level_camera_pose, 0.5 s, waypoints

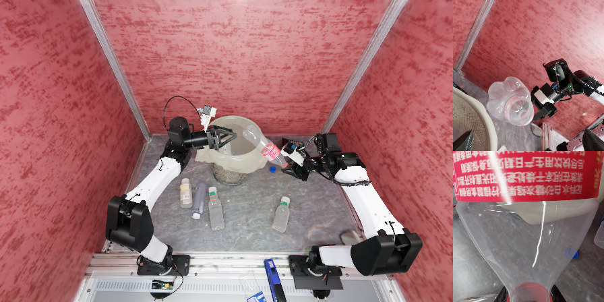R 254 620 431, -57 72 40, 50 -9 86, 29. L 23 475 479, 98 -6 19, 12 -56 -82, 89. Camera 882, 1 77 64, 100 -1 0
R563655358443572540550491586029 L506619370598494519512444418089

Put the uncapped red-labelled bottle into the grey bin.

R561652358440569541548489587000 L506623371598496518512440421090
